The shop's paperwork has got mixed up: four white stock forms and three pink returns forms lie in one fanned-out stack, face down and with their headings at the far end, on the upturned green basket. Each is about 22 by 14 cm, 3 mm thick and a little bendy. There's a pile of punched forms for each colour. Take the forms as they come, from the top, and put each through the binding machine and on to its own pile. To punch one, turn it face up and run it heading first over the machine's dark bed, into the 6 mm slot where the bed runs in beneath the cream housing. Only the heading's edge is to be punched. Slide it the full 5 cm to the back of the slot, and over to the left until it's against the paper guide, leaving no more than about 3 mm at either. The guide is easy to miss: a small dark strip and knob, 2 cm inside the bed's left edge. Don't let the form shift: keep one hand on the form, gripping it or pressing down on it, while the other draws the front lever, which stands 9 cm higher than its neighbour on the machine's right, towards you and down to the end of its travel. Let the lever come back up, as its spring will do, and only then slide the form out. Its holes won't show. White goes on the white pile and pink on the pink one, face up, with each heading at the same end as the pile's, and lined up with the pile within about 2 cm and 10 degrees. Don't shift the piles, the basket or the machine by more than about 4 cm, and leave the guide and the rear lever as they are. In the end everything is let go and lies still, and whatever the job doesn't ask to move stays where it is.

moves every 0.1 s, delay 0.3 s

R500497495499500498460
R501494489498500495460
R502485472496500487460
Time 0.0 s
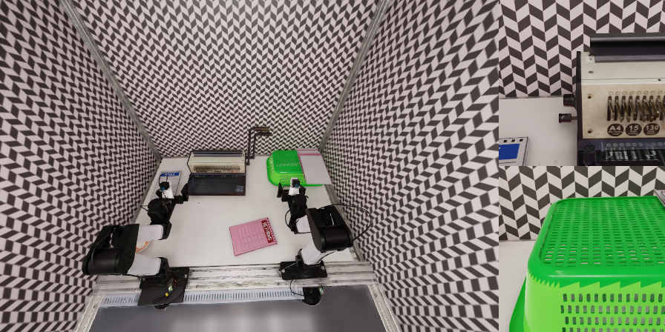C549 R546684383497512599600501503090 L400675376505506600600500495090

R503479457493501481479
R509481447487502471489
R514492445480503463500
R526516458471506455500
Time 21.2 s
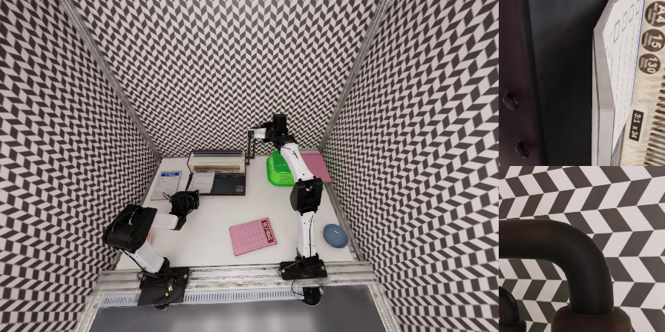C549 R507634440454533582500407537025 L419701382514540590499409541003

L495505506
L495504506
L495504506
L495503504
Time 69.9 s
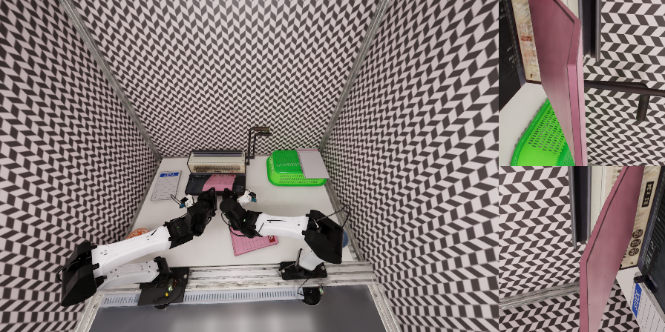C549 R465662358466524591501597475002 L454660357514526596501403526035

L502495508
L500496505
L499499504
L498500503500500501465
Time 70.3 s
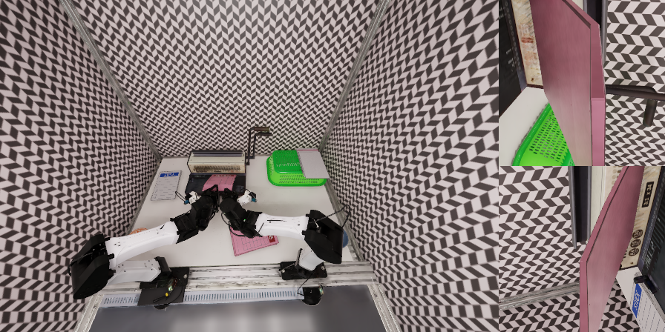C549 R465662358466524591501597475002 L456661361516525595501403525035

L498500503500500501465
L498500502500500501486
R500503499 L498500502
R500503499 L498500502
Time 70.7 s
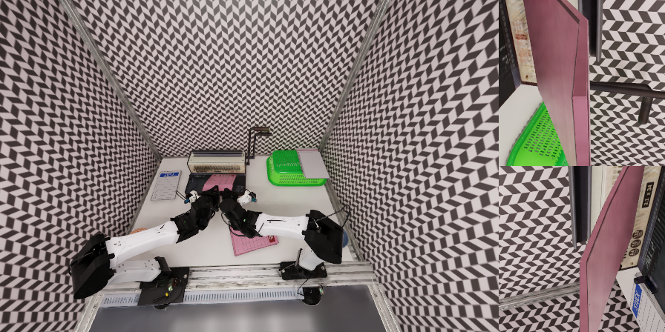C549 R465661358467523592500597476002 L456661362516525595501403525002

R500503499 L498500501
R500503499 L498500501
R500503499 L498500501
R500503499499499498529 L498500501
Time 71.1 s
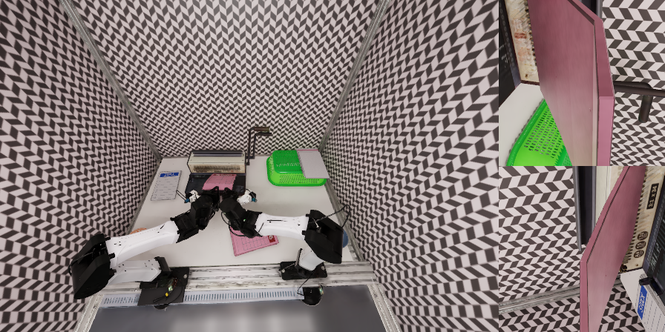C549 R466661358467523592499597476002 L456661362517525595501403525002

R500503499499499498529 L498500501
R500503499500499499519
L502501498
L502501497
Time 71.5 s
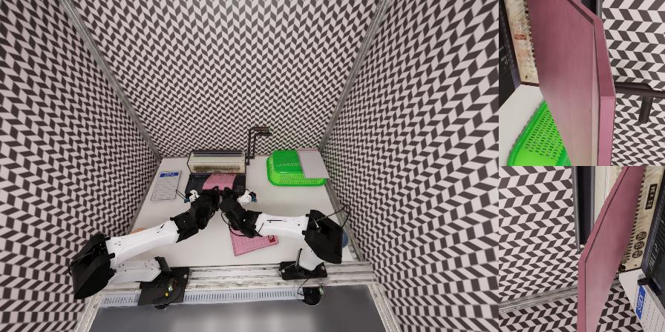C549 R466661358467523591501597475020 L455661362516525596501403525002

L502501498
R502499499 L496504497497500500499
R505499498 L490506497494500500499
R516497496500500499500 L476516497490500499499
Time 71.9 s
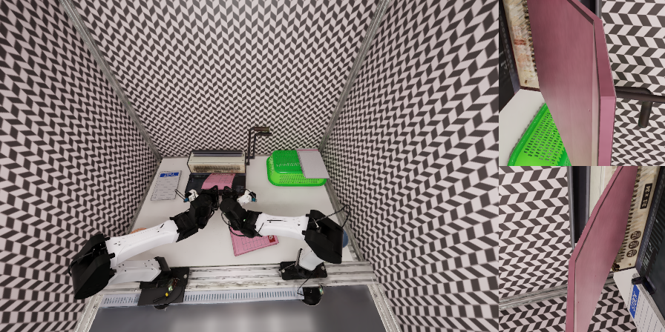C549 R465662358466524591502597475029 L455661363516525596501403525003

R527494494501500498500 L464522496487500497499
R546485500505497491500 L453536498488501497499
R560480508508495483500 L451553497488503499499
R572477522512491469526 L459562498491505500499
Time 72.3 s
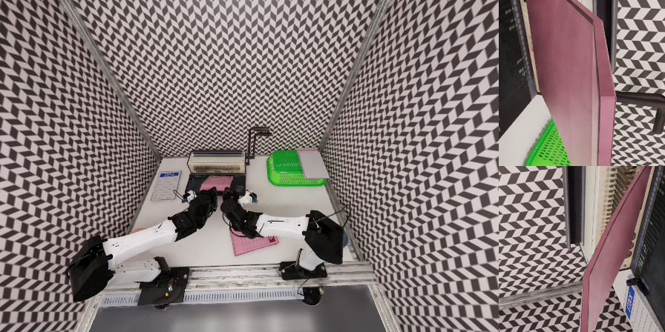C549 R468663357466525591504597475029 L448663363513531594501405531003

R574476530515487458526 L469555501495507498499
R570479533517482449513 L482541505501508496499
R564484533517478443500 L489533508505507496499
R544487533517475438500 L496525508507507496499
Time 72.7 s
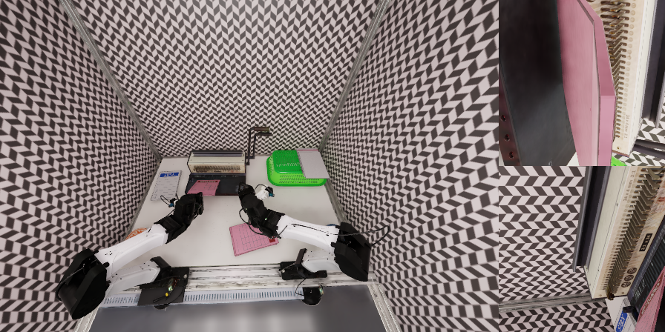C549 R488656361468522592519597484048 L431679363509542590501409542003

R526482534518472436500 L498517508508506496499
R501471539522469435500 L501505507509505496499
R488469543525468433500 L502498506509504496499
R482471546527469432500 L503494503507504497499
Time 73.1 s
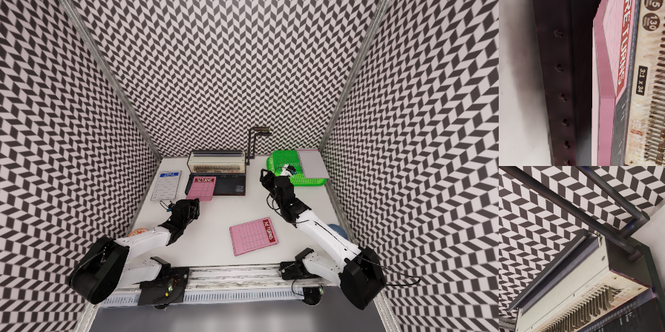C549 R515649377471526592573569503055 L424696365511546588501411546003

R483470547529471432500 L503495500505503498499
R486469549530472432500 L502497498503503498499
R490469551531473432500 L502500497502503499499
R492475554532473432500 L502502496
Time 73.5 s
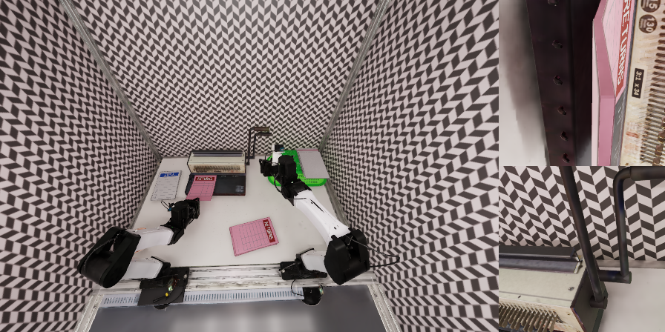C549 R512642391462528588592516535055 L424696367513540591500409541003

R494482556532473432500 L501503496
R496490554530475436500 L501503496
R497494551527476440500 L501501498
R499496537521481453500
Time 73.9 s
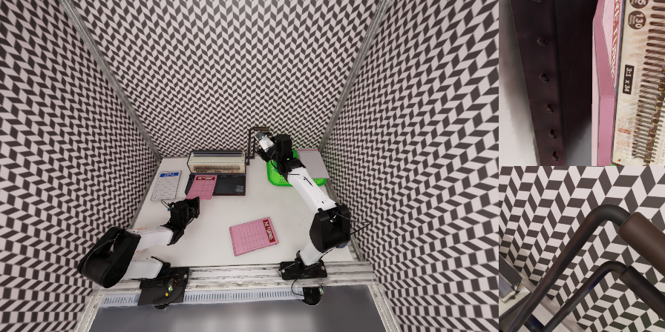C549 R508632413457528586560439551055 L424695367515538591500408539003

R500496525516485465500
R502499510509491479500
R502499504505494488500
R502499502502497495500
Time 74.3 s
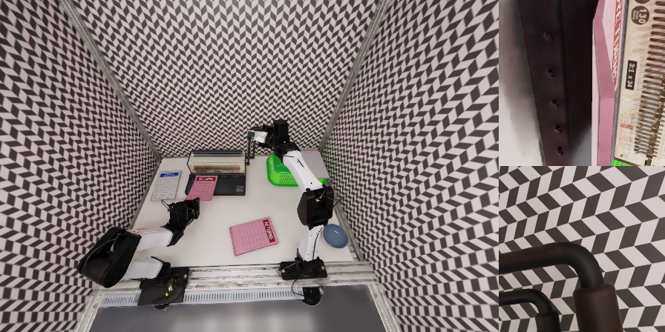C549 R506630427455531584515410541055 L424695366516538591501408539003

R503498503
R503497503
R504497503
R503498503
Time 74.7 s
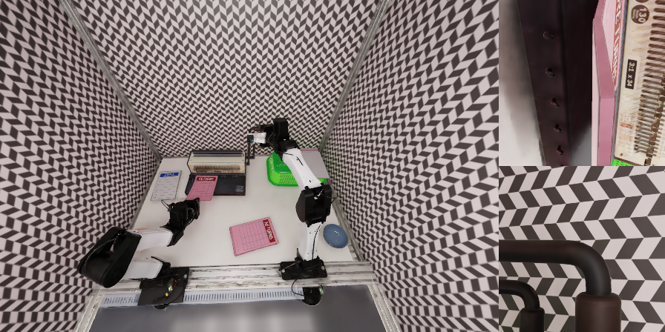C549 R506630428454533583499407536055 L424695366516538591501408539003

R502499502
hold
hold
hold
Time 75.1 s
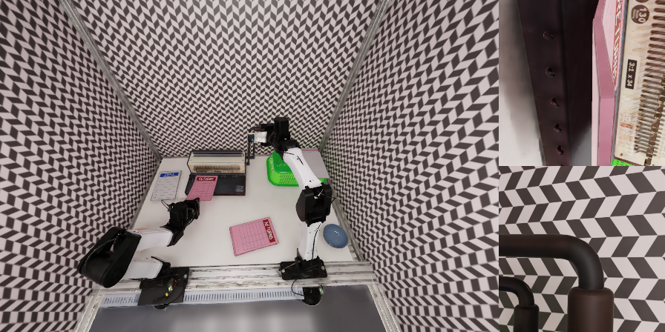C549 R507630429454532583499406535055 L424695366516538591501408539003

hold
R500501502 L498501501
R500502505 L497502502
R500504511 L494503505500498500499
R501506517 L491505508
R501509522 L488506511500497500499
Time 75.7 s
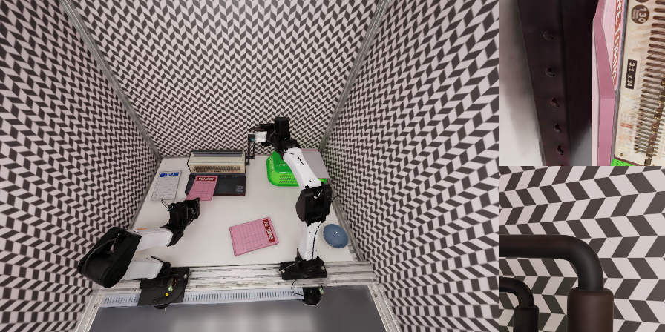C549 R507630429454532583499407536055 L424695366516538591500408539003

R501511524 L487504515
R500510521 L490500519502498500499
R500508517 L494497524
R500504509 L495494528503498500499
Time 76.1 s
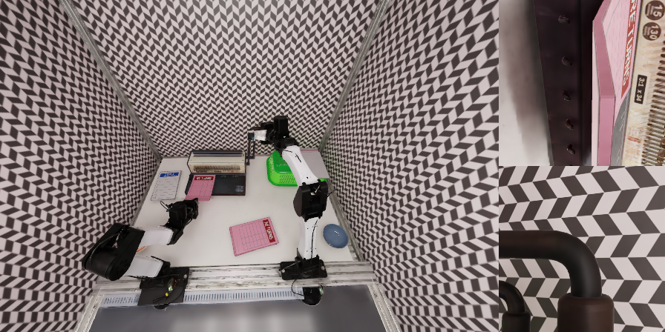C549 R507632435454531583499406535055 L421699368513541590500409541003

R500501504 L495493530503498500499
L496495528502498501499
L496497526
L496499523
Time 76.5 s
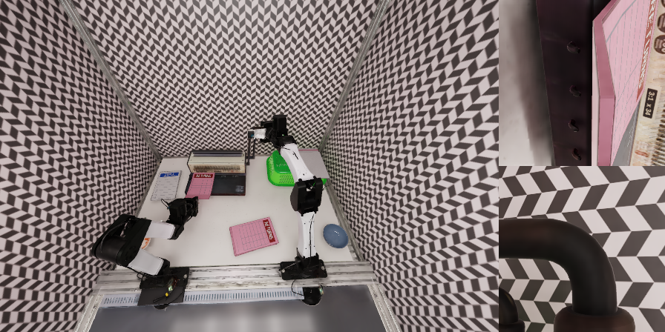C549 R507634441454532583500407536055 L420701373514542590499409542003

L496500521
R500502500500500500467 L496500519501498500499
R500502500500500500467 L496499518
R500501500500500500482 L496497515
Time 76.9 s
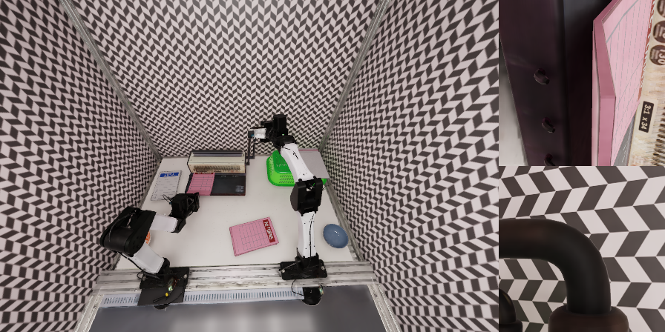C549 R507634441454532583500407536055 L420702379514542590500410543003

L496498512
L496497509
L496497508
L496496508
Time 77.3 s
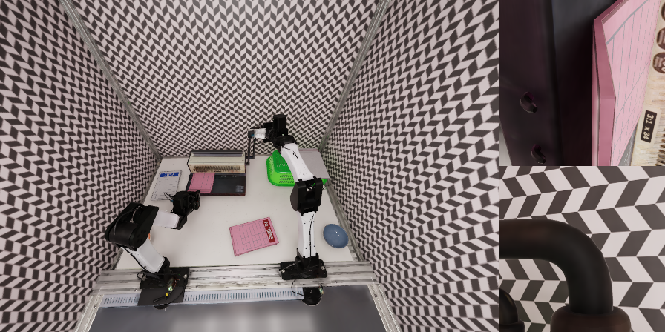C549 R507634441454532583500407536024 L420703382514543589499410543003

L496496508
L496496508
L496497506
L496495506
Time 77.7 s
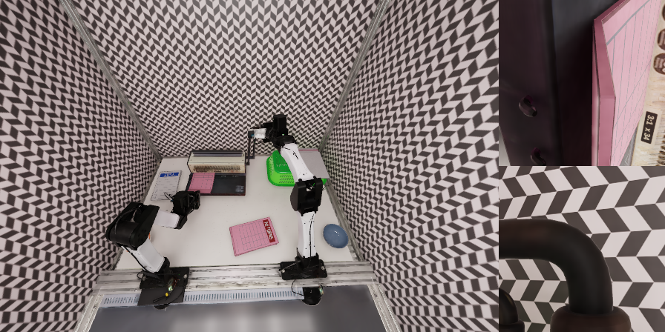C549 R507634441454532583500407536024 L420703383514543589499410543003

L496494506
L497494505
L497494505
L497494505
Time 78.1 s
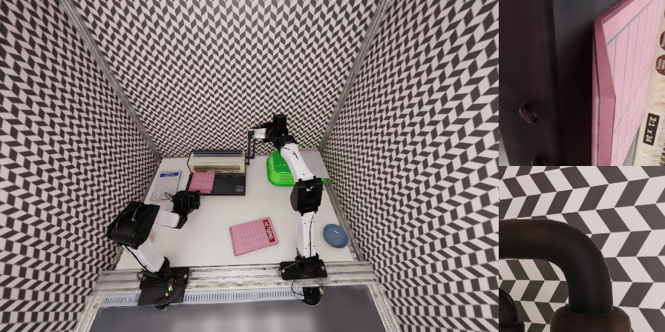C549 R507634441454532583500407536024 L420703383514543589500410544003

R500501493499500499500 L496494505
R500502485498500499500 L496494505
R500505462494500499500 L497494505
R501509439488501499500 L497494505
R503518416483501498500 L496494505
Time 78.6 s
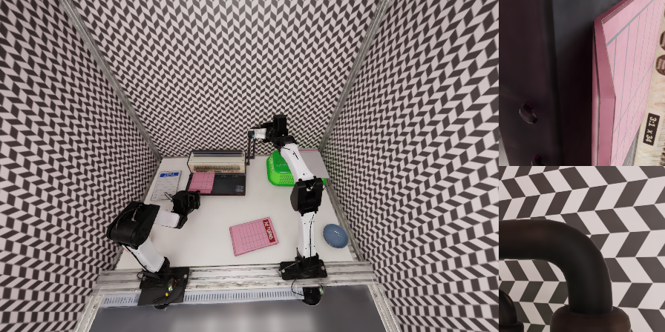C549 R507634441453530583501406534024 L420703383514543589500410544003

R502528404479502498500 L496494505
R501543402478502498500 L497495505
R501554404478503498500 L497494505
R500568411481502498511 L497494505
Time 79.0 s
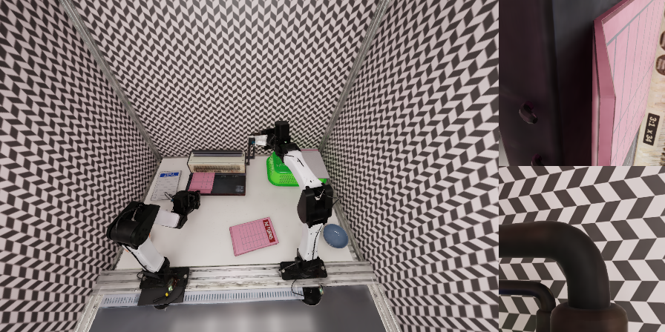C549 R507635424452534581500408539024 L420703383514543589500410544003

R501579417483503498511 L496494505
R501588430487503498506 L497494505
R501592441491503498500 L496495505
R501593456494503498500 L497494505
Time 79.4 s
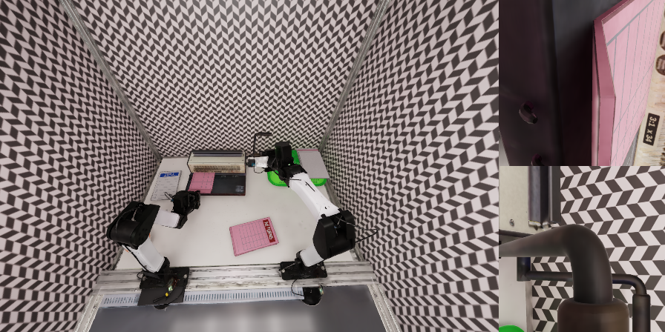C549 R506646395452542577500413548031 L420703383514543589500410544003

R501591465496503498500 L497494505
R502581476498504498500 L496494505
R503572484500504498500 L496495505
R503562491500504498500 L497494505
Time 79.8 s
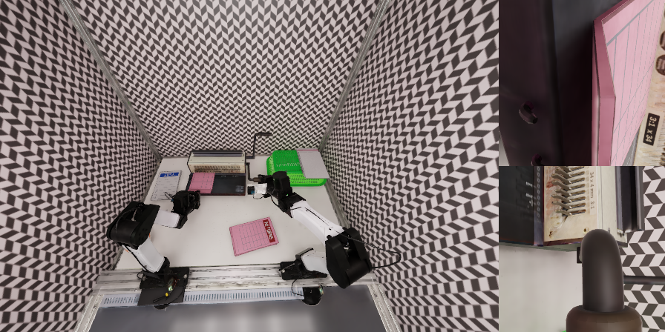C549 R505670376450543576500413549035 L420703383514543589500410544003

R503555493500504498500 L497494505
R503546495500504498500 L497494505
R504541496499503498500 L496495505
R504537496498503498500 L497494505
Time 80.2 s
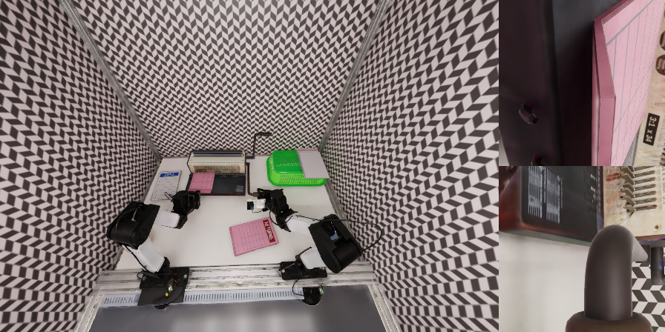C549 R505691372451540577500411545035 L420703383514543589500410544003

R504537495496502497500 L497494505
R505534494495502496500 L496495505
R505532493493502495500 L496494505
R505529491492502495500 L497494505
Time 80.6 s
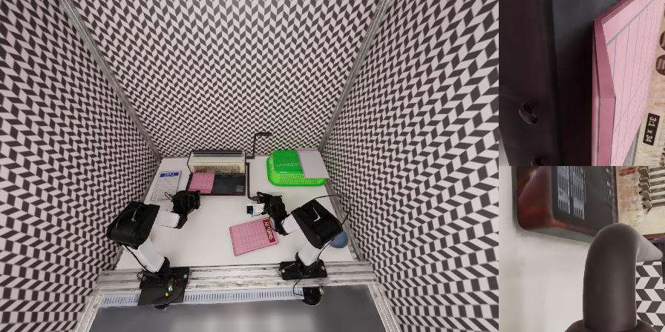C549 R504698372451533580502408540035 L420703383514543589500410544003

R505528491490502495500 L497494505
R505528490489502495500 L496495505
R505529490489502495500 L496495505
R505529490489502495500 L497494505
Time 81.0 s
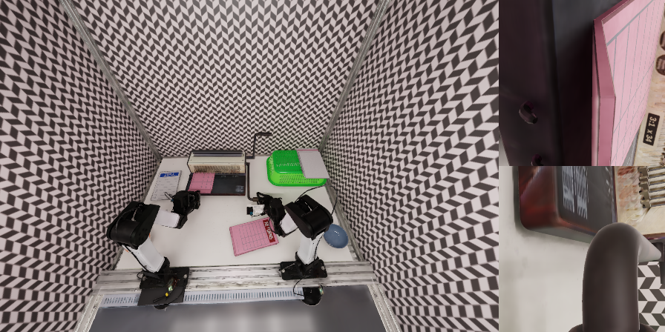C549 R504700373451530582503407536035 L420703383514543589500410544003

R505529490488502495500 L497494505
R505528490488501495500 L497494505
R505528490488501495500 L496494505
R505520489488501495511 L496495505
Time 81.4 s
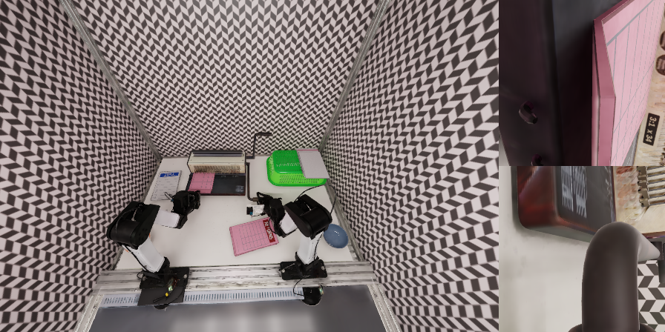C549 R504700373451529582503407535035 L420703383514543589500410544003

R505514489487501495511 L497494505
R506491491486501495506 L497494505
R506473492484501496500 L497494505
R507457497481501495500 L497494505
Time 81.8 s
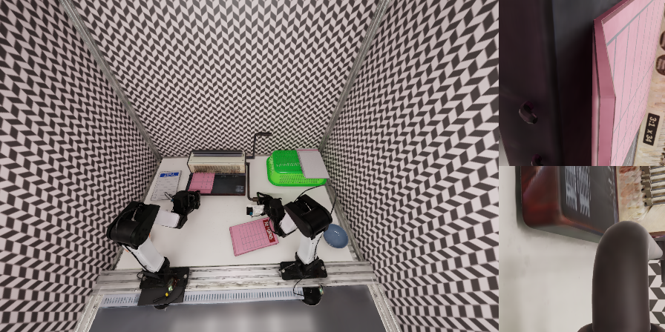C549 R504700373452531582503407536042 L420703383514543589500410544003

R508452500477500495500 L496495505
R515457506473499494500 L496494505
R521463509471498494500 L497494505
R539475508473499494500 L497494505
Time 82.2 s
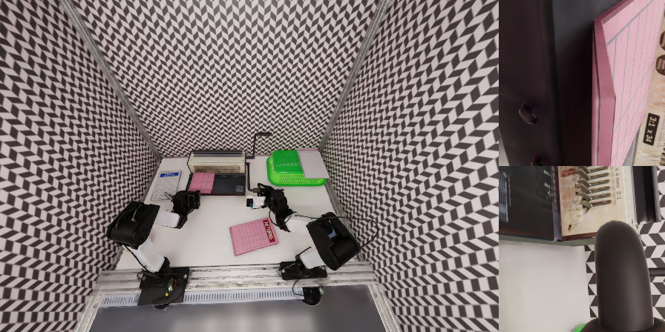C549 R505676377453530583505407536045 L420703383514543589500410544003

R553481505477499494500 L497494505
R567502495482506493500 L497494505
R573516487487512493500 L496494505
R576531477493522491485 L496495505
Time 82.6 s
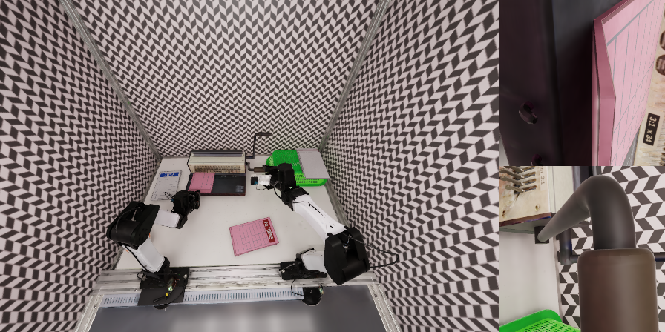C549 R513656386456539580505411546045 L420703383514543589500410544003

R578525474502530489485 L497495505
R582519476510537486492 L497494505
R588511483515542483500 L496494505
R588504489517543483500 L497494505
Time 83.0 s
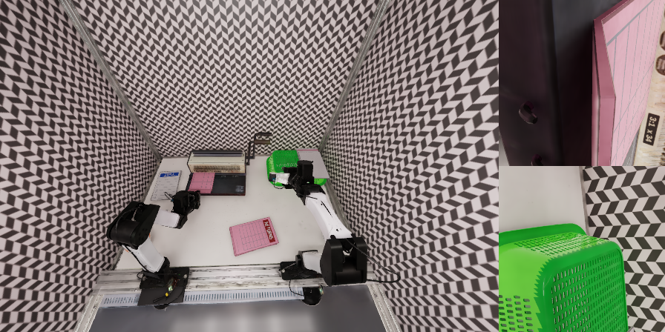C549 R539664383474554580508418557035 L420703383514543589500410544003

R586498492519543484500 L497494505
R567488495518534487500 L497494505
R551481498517526490500 L497495505
R531475502515516494500 L497494505
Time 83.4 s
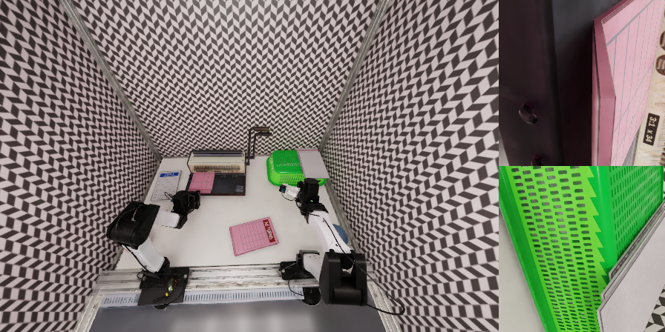C549 R562678375514553584514415551031 L420703383514543589500410544003

R518475504513510496500 L497494505
R510478503510506498500 L496495505
R507482503508504499500 L496494505
R505485502506504500500 L497494505
